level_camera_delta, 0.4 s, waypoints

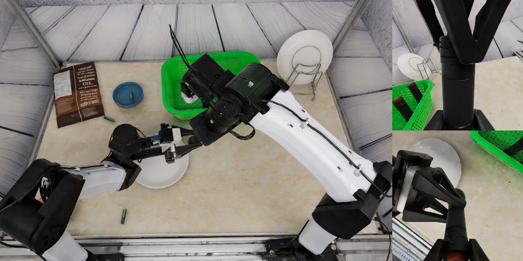R 18 539 299, -25 94 22, 79 7 61, 25. L -5 607 314, 99 -3 16, 17 28 -95, 27. Camera 800, -1 87 49, 100 1 0

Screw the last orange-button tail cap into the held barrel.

R497509500473593520475 L500501500500500500473
